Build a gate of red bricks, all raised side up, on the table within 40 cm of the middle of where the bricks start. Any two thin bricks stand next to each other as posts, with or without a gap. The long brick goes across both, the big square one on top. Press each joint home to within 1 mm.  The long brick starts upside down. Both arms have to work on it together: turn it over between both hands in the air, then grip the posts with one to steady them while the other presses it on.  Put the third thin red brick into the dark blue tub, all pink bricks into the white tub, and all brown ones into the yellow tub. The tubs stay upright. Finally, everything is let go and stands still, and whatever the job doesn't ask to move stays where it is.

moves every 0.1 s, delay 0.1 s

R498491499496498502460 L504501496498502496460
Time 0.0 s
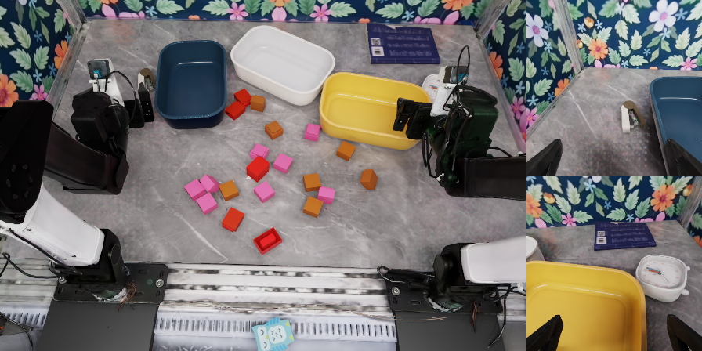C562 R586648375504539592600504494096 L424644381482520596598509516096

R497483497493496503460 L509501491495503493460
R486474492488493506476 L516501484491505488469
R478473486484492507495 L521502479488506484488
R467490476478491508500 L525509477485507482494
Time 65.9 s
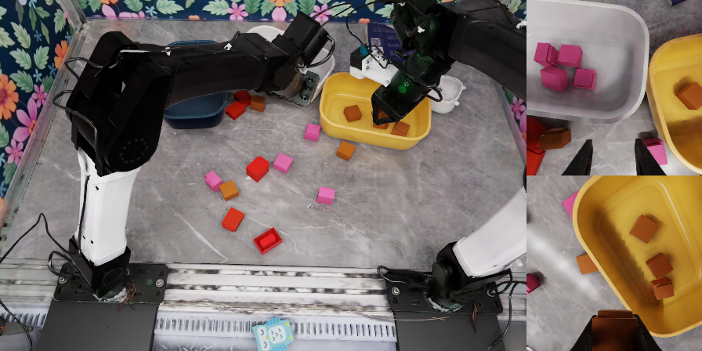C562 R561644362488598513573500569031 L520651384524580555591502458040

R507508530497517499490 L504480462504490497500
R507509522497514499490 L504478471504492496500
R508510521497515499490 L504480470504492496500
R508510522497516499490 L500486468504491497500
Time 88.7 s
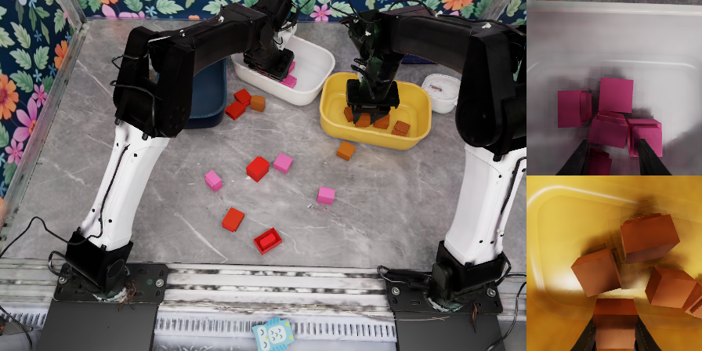C562 R558666375502600499600498494031 L509665413526587542585500447046

R494496497 L500497500
R495495496500501502517 L500498501
R495496496499501502517 L500498501
R495495495499501502512 L500498500
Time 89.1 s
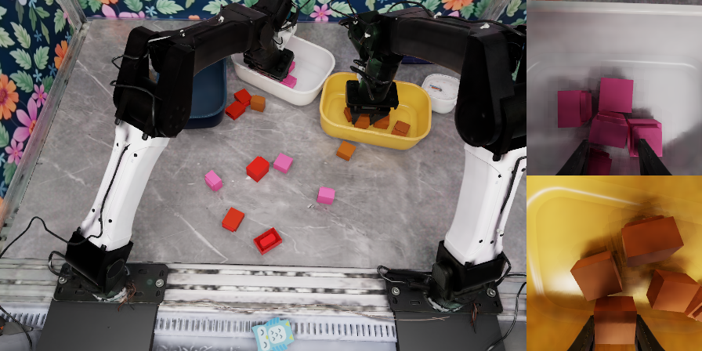C562 R558666375502600500600498494046 L509665413526587542585500447046

R495495496 L500498500
R496495496 L500498501
R498495497 L500498501
R499495499 L500498500
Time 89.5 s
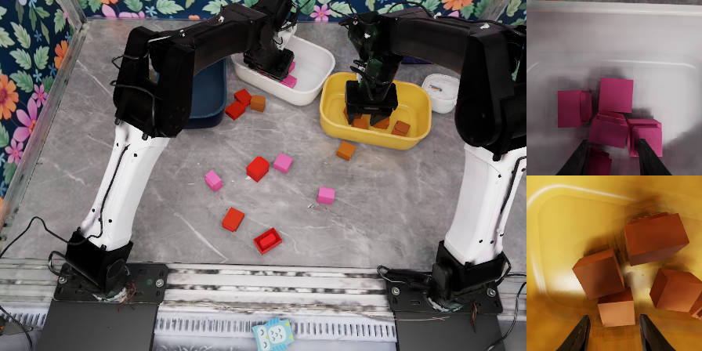C562 R557666375500600499600500493046 L509665413526587542585500447046

R500495499 L500498500
R500495500 L500498500
R500495501 L500498500
R499495501 L500498500
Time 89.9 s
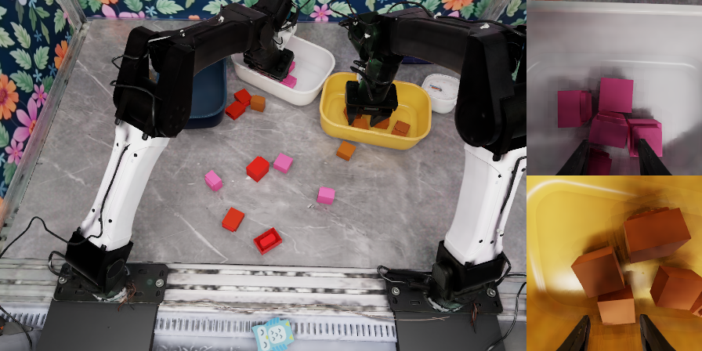C562 R558666374500600498600500492046 L509665413526587542585500447046

R499496502
R499497502
R499498501
hold
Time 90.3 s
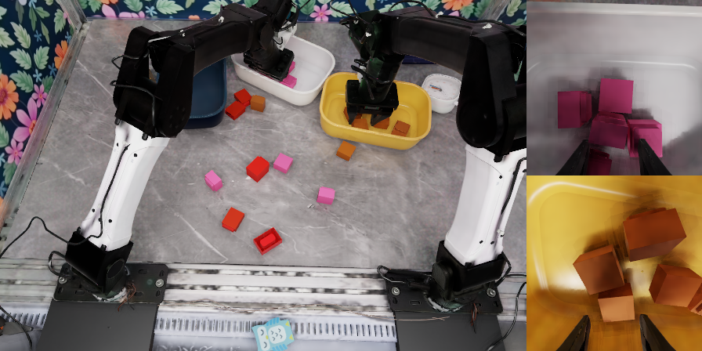C562 R557665374500600499600500492046 L509665413526587542585500447046

L500497500
L500497501
L500497501
L500497500
L501497500
L501497500
L500498501
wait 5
L500486499
L499473497
L496460492500501501505
L494452487499502501505
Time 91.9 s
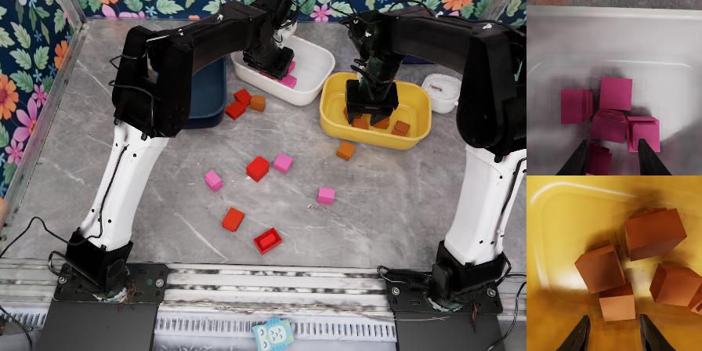C562 R557665374500600499600500492046 L509662413526587542585500447047

L492453483498503502500
L488463474496504504500
L484476465493505506500
L481485459491506506500
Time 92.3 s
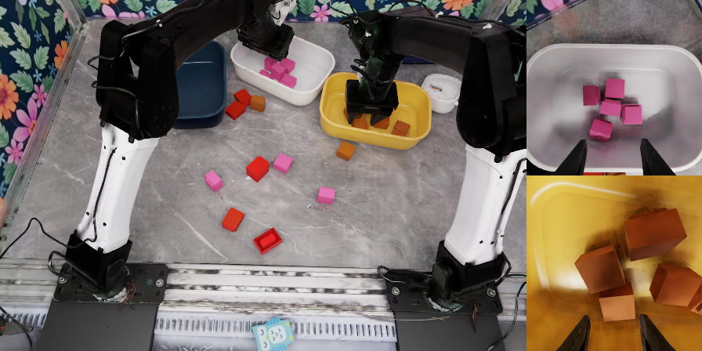C562 R557665374500600499600500492046 L507645410527586543585501447051

L479497454491506507500
L479505452491506507500
L479510452491506506500
R500491501 L482510454492507505500
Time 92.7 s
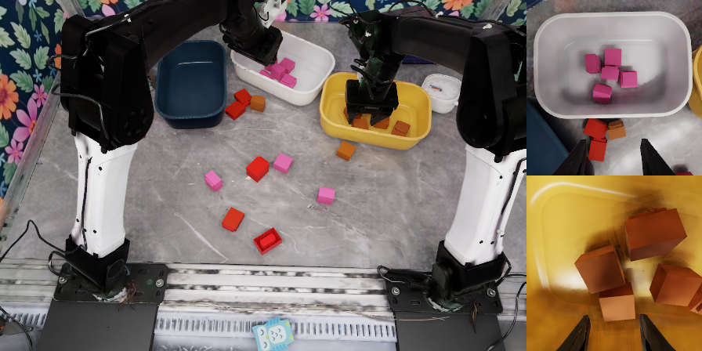C562 R557665374500600499600500492046 L499640395523590537582502443051

R499482501 L484509454493507505500
R498475500 L485509454494507505500
R492468498501501501505 L485508455494507504500
R486465496502502501506 L484508455494507504500
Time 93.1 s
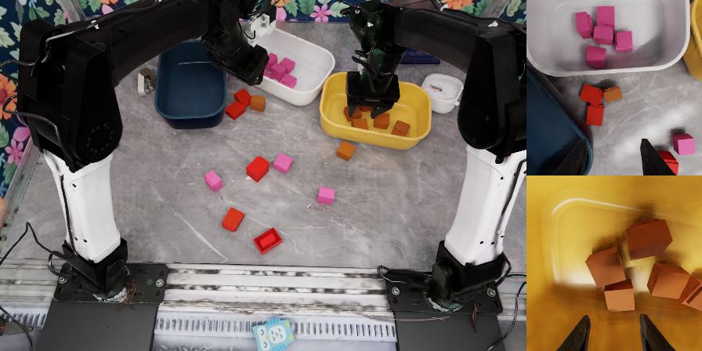C562 R556658376499600502600501492048 L492640381521593531580502439051

R482463496502503501500 L484508456494507504500
R488476495 L490509469495506504500
R482486497502504501500 L490510468494506504500
R474495498502505501500 L487512464493506504500
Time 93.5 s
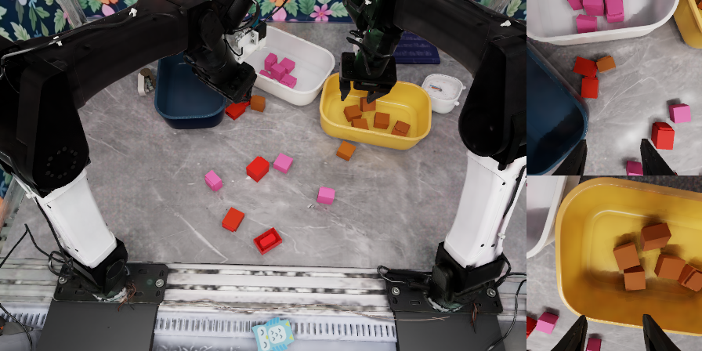C562 R550648377497600507600503491052 L487639372521593529577503437051

R463495501505506502500 L482513454492506505500
R471496504504505502500 L488509464494505504500
R472502507505506502500 L489508465494505504500
R470507511506507501500 L487511463493506505500
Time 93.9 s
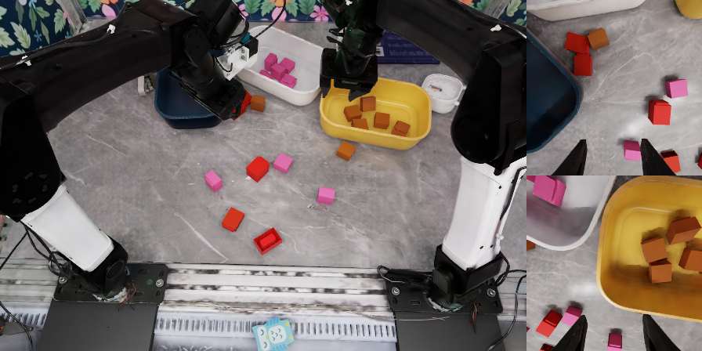C562 R538644375494599511599507489052 L482638362520594526575503434051

R463509514507508502500 L482515454491506506500
R469511513505506501500 L485512464492505506500
R469514514505506501500 L486516465492505506500
R469516515506507500500 L485522464492505506500
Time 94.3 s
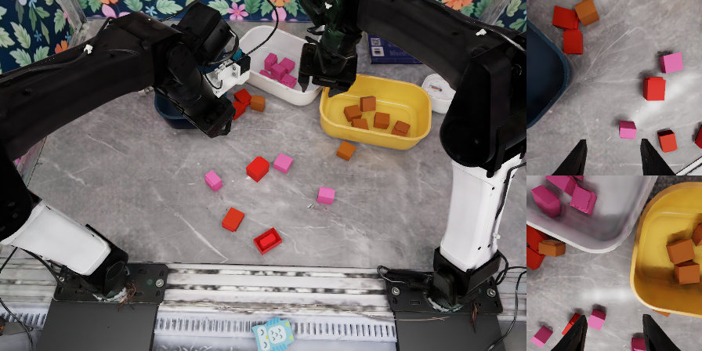C562 R528642377491598518598511487052 L478639352519596523573502432051

R462515517507508500500 L481529457490506507500
R469515514506506500500 L486522467492505506500
R468516514506506500500 L491526476493505505500
R469517515507508500500 L493534480494505505500
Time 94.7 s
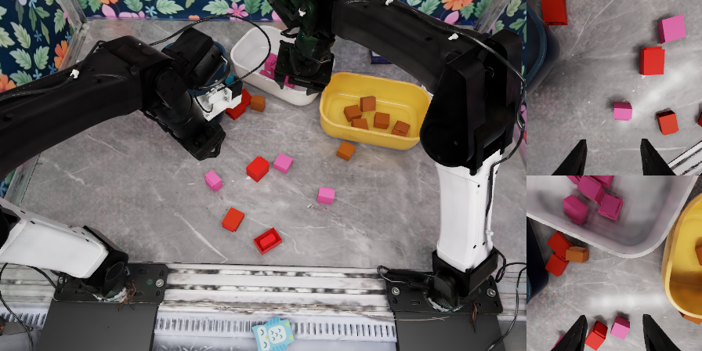C562 R517643379490597524598515484052 L473644343516597518571502429051

R462517518508508501500 L492543478493505505500
R469518514507506500500 L495532484495504504500
R475525514506506500500 L500522494498503502500
R483529517505507499500 L503516500
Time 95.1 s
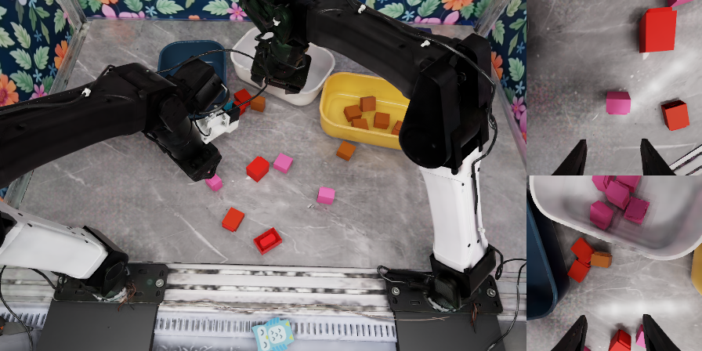C562 R506644381488594531596519480052 L471653337513598513569501427051

R484533519505506499500 L502518499
R484533518505505499500 L501519497497502502500
R485529515505504499500 L500518497497502503500
R489523513504503499500 L499517496496502503500
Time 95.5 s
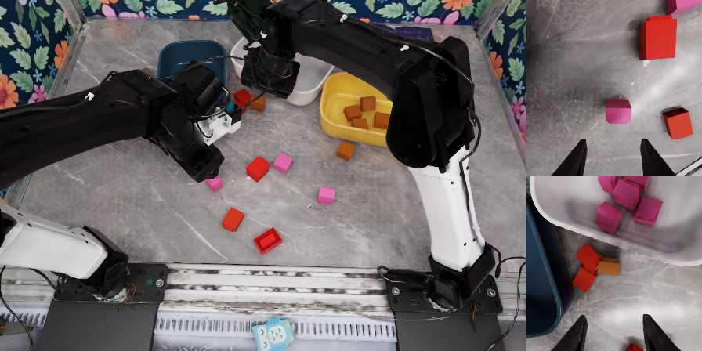C562 R502649383489593534595520477052 L472655338515598516568502427051

R493522513503503499500 L498516494495502503500
R496523513503502498500 L498515493495502504500
R497524513502502498500 L497514493495502504500
R498526513502502497500 L497514493495502504500
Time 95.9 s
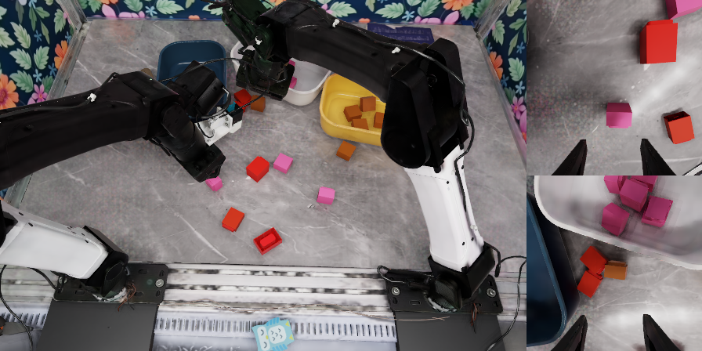C562 R500650385488592536595521476052 L472655339515597517568502427051

R499528512501502497500 L497514493495502504500
R499527512501502497500 L497511493495502503500
R500523511501501498500 L498506496497501502500
R501520511502501498500 L499502497
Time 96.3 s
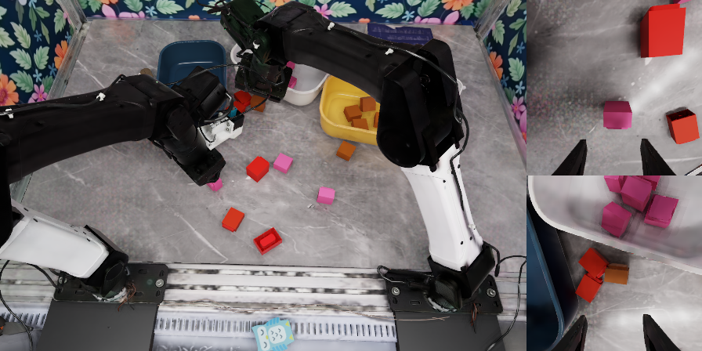C562 R499653386489593536595521476052 L472659338513598513567501426051

R501519510502501498500 L499501498
R502519509501501497500 L499501498
R504520508500501497500 L499501498
R504520507500501496500
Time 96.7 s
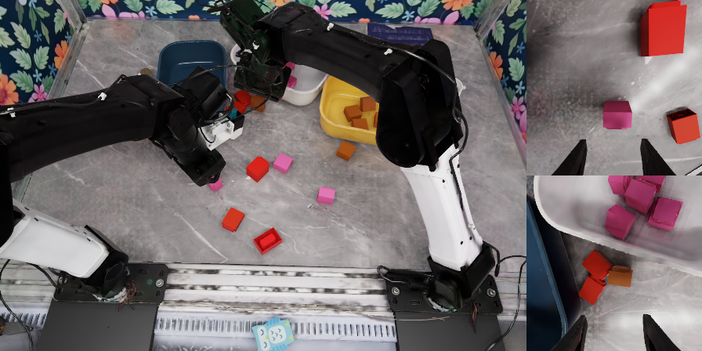C562 R498653387488592537595522476052 L472659338512598512567501426051

R503519506500501497500
R502514504
R502506502
R502502501
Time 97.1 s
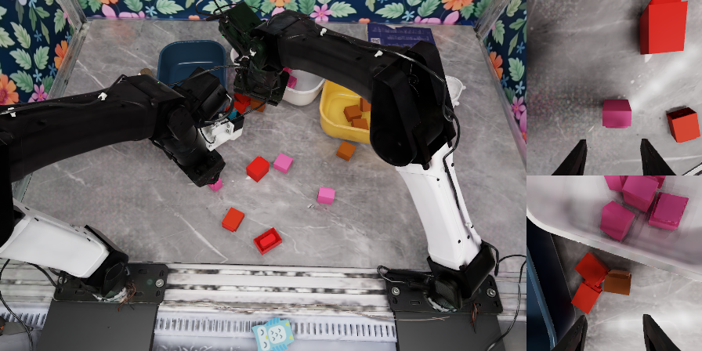C562 R498658388490592537595520476052 L471659337512599512567501426051

R502501500
hold
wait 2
R501511505 L502510501
R500520509 L504518502
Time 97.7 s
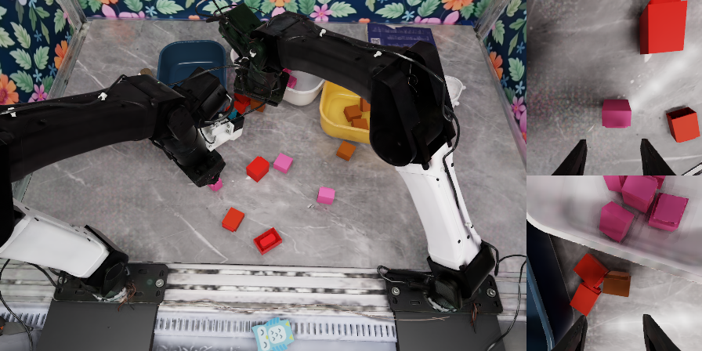C562 R498658388490592537595520476052 L471659337512599512567501426051

R499526512500501500500 L505522503
R499522508 L506514505
R498518507 L508508508504500498500
R496513506 L508506509504500497500
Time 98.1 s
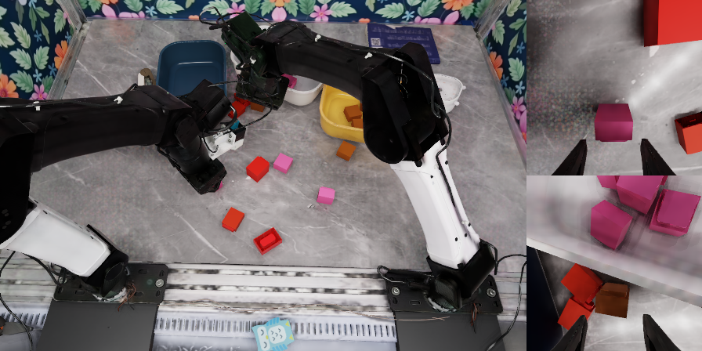C562 R499665390491593537595519475052 L471665336510599509567500425051

R496512508 L506508507503499498500
R497512507 L504508506
R497510506 L504506506
R497505504 L504506506
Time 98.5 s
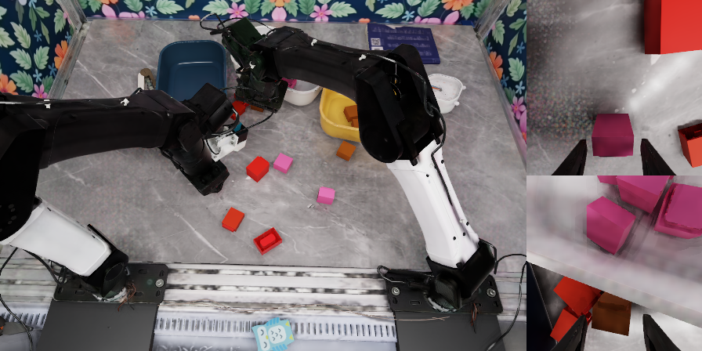C562 R499669392491593537595519475052 L472668337511599510566500425051

R497501503 L504507506
R497499503 L504508506
R497499502 L504507506
R497499502 L504504505
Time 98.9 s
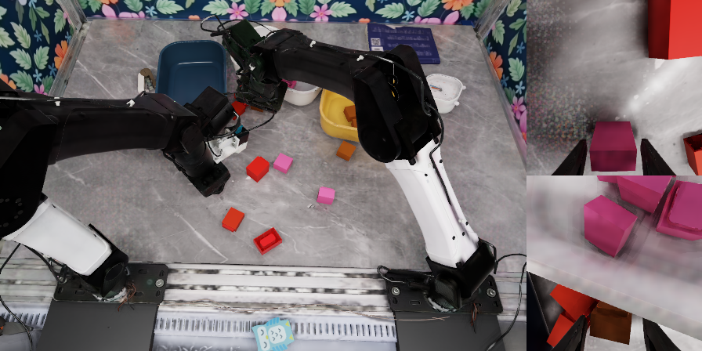C562 R499670392491592537595519475052 L473671337511599510566500425051

R498499502 L503501505
R498499502 L502500504
R497499502 L502500503
R498498502500500501467 L502500503
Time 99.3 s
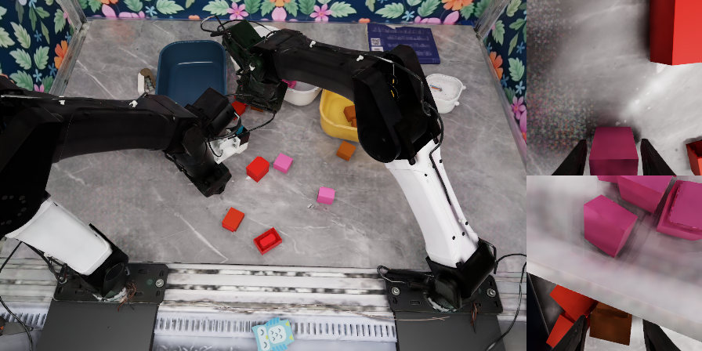C562 R499670392491592537595519475052 L473671338511599511566500425051

R498498502500500501467 L502499503
R499498500500500500483 L502499503
R499499500500500500486 L501500502
R500500499500500500486
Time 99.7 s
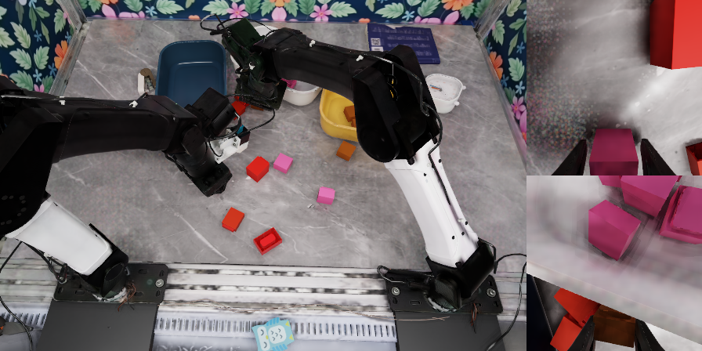C562 R498670393491592538595520475034 L474671338512599511567500425051

R500501498499500500486
L499500500500500500468
L499500500500500500468
L499500500500500500483
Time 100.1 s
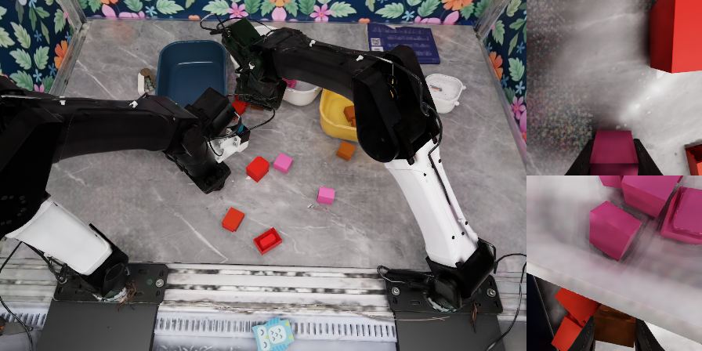C562 R498670393491592538595520475034 L474671338513599512567500426031

L499500500500500500489
L499500500500500500489
L499500500500500500489
hold
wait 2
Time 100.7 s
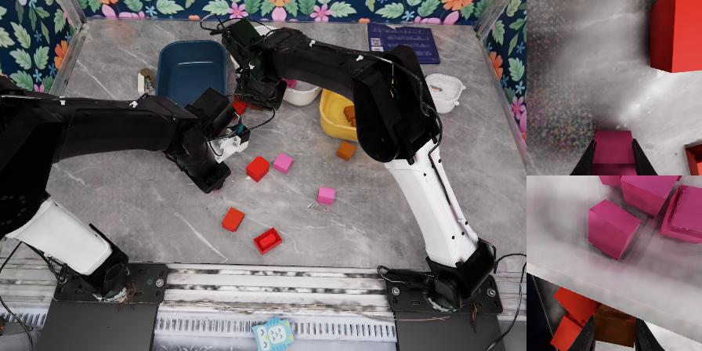C562 R498670393491592537595520475034 L474671338513598512567500426031

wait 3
R501489500
R501479500
R503469500
R504462500
R509461498501500499490
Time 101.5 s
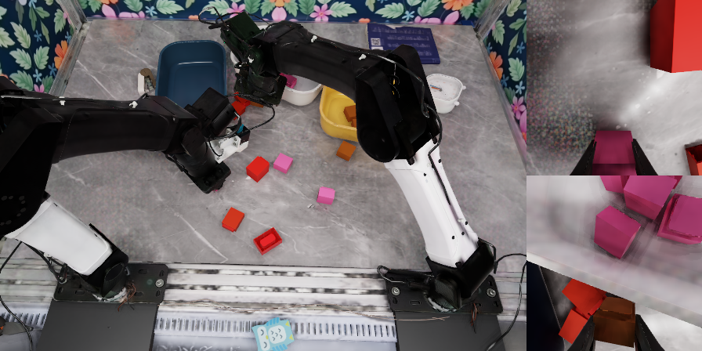C562 R498666393491593537595519475034 L474671338513598512567500426031

R511456498
R514451499501500499490
R517446501
R521444501503500499490
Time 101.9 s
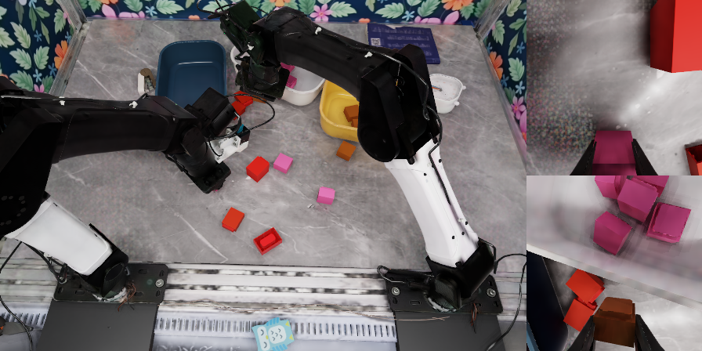C562 R500660392493594535595516474034 L474671338513598512567500426031

R525448498
R530454497502500498490
R533458498
R536466498503499499490 L501486501
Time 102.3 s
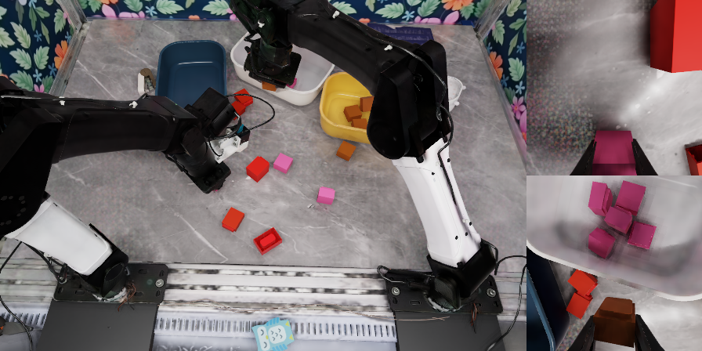C562 R507649392495594534595515473034 L474671338513598512567500426031

R539475497502499498490 L501473502
R533481497 L505459509502500499490
R526482501503498500490 L511450518505499496490
R521482501504498501490 L512448521507498496490
